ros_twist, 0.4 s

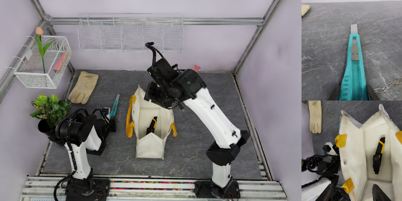R 292 7 335, 37 38 -85, -12 -88 -45, 53. L 375 248 12, 91 -10 -41, -11 -99 0, 34. Camera -106 6 921, 55 1 -83, 2 -100 0

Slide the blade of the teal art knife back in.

right_twist: {linear: {x: -0.001, y: 0.000, z: 0.004}, angular: {x: 0.00, y: -0.01, z: 0.00}}
right_gripper: {position: 0.054}
left_twist: {linear: {x: 0.000, y: 0.000, z: 0.001}, angular: {x: 0.00, y: 0.00, z: 0.00}}
left_gripper: {position: 0.000}
